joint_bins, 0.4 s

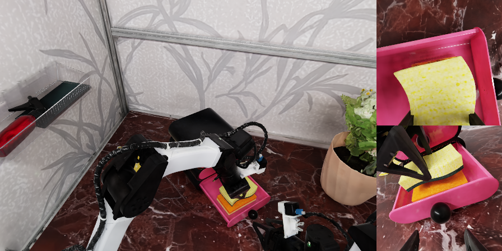R joints 26 109 15 72 -21 14, 299 -91 44, 62 71 -35, 61 -71 -36, 51. L joints -36 121 93 -41 8 16, 381 -1 73, 21 -32 -92, -81 -58 2, 48. Camera -110 29 760, 72 20 -66, 27 -96 0

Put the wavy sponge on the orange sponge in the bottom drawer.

128 128 128 128 128 128 141 128 128 128 128 128 128 116
